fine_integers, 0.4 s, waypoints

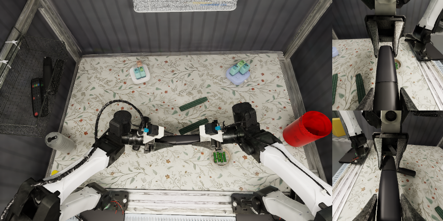R 205 -58 193, -2 95 -30, 100 4 6, 32. L 203 33 182, 0 -97 -24, -100 1 -6, 34. Camera -1 -3 868, 42 7 -90, 2 -100 -6
20541,-5850,19286,-13712,-14908,-10751,3224,20347,3254,18198,13500,-14294,11245,3420

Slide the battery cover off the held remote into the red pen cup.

20495,-7857,18780,-14302,-14488,-10388,0,20347,5508,16295,14324,-14024,10746,0
